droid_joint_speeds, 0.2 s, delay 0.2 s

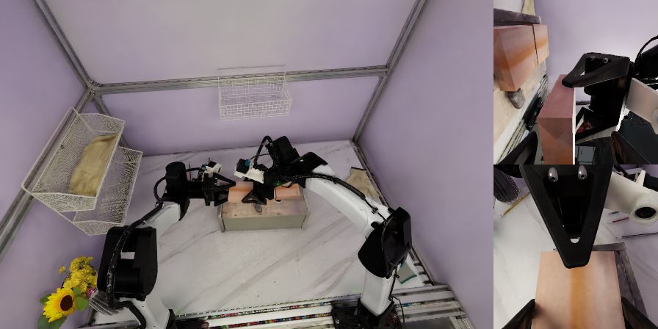R joints 30 110 104 -49 -36 -38, 359 36 239, 9 75 -66, 99 -14 -3, 72. L joints -9 105 63 27 85 -76, 364 82 240, -7 -100 -3, 2 -3 100, 61. Camera -50 55 882, 63 -4 -78, -8 -100 -2

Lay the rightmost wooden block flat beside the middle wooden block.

[0.01, -0.02, -0.04, 0.04, 0.00, 0.00, 0.66, 0.10, 0.00, -0.06, 0.24, -0.02, -0.19, 0.33]
